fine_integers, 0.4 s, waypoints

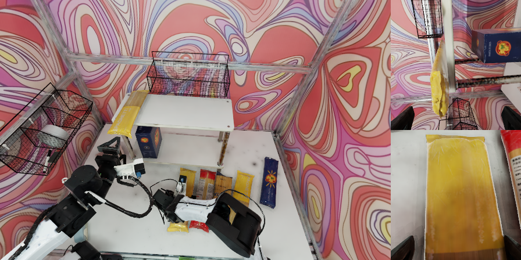R 280 -2 23, 66 -8 -75, -15 -99 -3, 94. L 311 215 335, 100 -5 -7, -7 5 -100, 93. Camera -61 -64 861, 68 2 -74, 5 -100 2
27965,-200,2297,28997,-2391,11032,9356,31064,21519,33545,-11972,13199,-11785,9324

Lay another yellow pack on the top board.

27029,-748,1302,29303,-1639,10374,9380,30474,22039,34977,-11932,12407,-12270,9380
